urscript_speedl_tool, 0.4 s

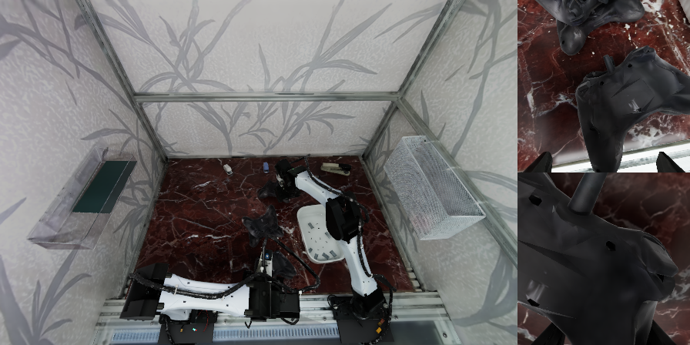R 130 883 543, -6 98 20, 95 -1 31, 58. L 15 781 165, 5 83 56, 98 5 -17, 80. Camera 912, 0 79 62, 100 0 0

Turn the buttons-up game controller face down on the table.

speedl(in_tool([0.000, -0.001, 0.000, 0.00, 0.00, 0.00]), a=5) # right
rq_move(196) # right
speedl(in_tool([-0.055, 0.000, 0.088, -0.01, 0.01, -0.02]), a=5) # left
rq_move(35) # left
